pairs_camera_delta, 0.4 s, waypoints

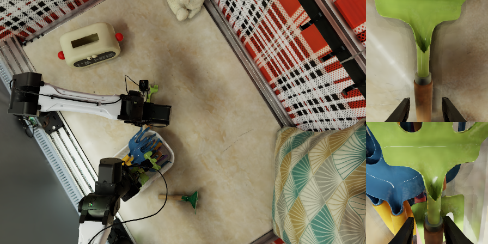R -176 186 809, 18 -9 98, 61 79 -3, 36. L -130 -25 864, 3 3 100, 100 -1 -3, 39. Camera 892, 0 -6 -100

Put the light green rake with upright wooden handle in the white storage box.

R: position x=+0 y=+0 z=+0 rotation rx=-0.1 ry=-0.1 rz=+0.0 grip=+1 | L: position x=-4 y=+1 z=+15 rotation rx=+0.2 ry=-2.0 rz=+0.2 grip=+1
